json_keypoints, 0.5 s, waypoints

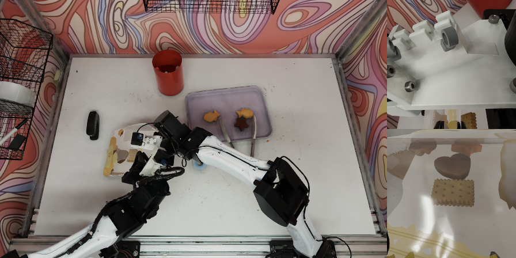R 298 176 76, 2 67 -75, 100 -7 -3, 59. L 274 196 139, 92 20 -33, -7 -74 -66, 12. Camera 34 34 906, 39 0 -92, 0 -100 0
{"right": {"points": [295.4, 96.0, 165.2, 259.0, 178.6, 76.9, 337.5, 173.3, 74.6]}, "left": {"points": [163.2, 172.4, 177.9, 272.9, 184.3, 128.0, 275.3, 208.3, 149.4]}}

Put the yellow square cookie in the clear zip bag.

{"right": {"points": [307.6, 43.9, 196.3, 268.1, 127.1, 109.9, 346.9, 122.4, 105.5]}, "left": {"points": [163.2, 172.2, 178.2, 273.2, 189.4, 132.3, 274.7, 204.2, 145.7]}}
